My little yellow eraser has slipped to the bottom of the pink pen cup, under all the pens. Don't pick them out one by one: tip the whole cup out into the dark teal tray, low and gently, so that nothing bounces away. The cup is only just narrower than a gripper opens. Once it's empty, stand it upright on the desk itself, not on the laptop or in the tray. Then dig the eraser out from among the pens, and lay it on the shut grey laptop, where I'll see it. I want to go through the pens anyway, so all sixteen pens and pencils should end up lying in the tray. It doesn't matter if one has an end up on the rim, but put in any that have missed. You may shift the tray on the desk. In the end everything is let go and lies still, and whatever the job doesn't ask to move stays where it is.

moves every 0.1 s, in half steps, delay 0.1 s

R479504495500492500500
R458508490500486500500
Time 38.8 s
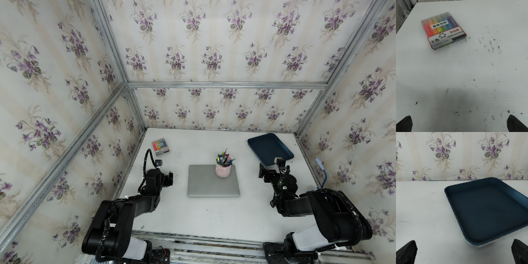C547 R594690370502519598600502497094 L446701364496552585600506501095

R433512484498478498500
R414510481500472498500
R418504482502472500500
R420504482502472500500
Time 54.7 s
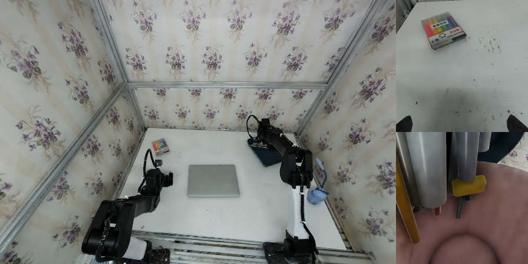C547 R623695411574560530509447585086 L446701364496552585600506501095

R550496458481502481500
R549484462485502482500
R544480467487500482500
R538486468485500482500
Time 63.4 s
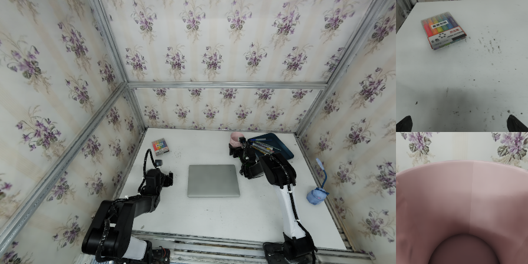C547 R558708424478513597597500522086 L446701364496552585600506501095

R496492501
R498494500
R498494500
R500494500
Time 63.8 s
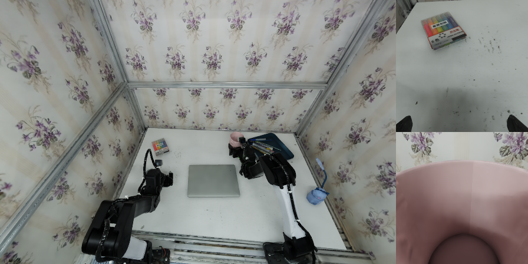C547 R557708424477512597597500523086 L446701364496552585600506501095

R500496500
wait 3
R500502500
R500506500
R500510500
R500514500
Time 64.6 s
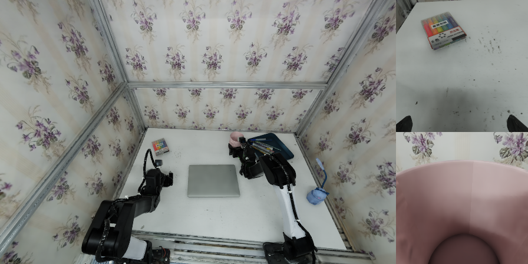C547 R557708424477511597597500523086 L446701364496552585600506501095

R500518500
R500518500
R500520500
R500522500
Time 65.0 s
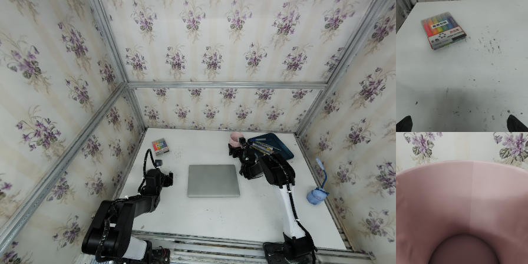C547 R557708424477510597597501523086 L446701364496552585600506501095

R500522500
R502524498
R502524498
R502524498494500499500
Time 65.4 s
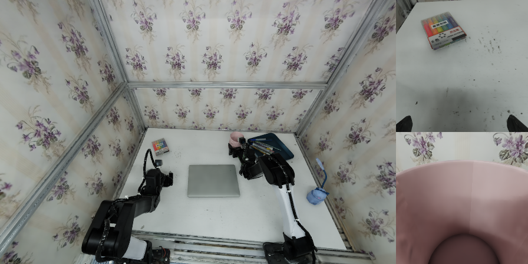C547 R557708424477509597597501523086 L446701364496552585600506501095

R502524498494500499500
R502524498494500499500
R502524498494500499500
R502524498494500499500
R501524496491500497500
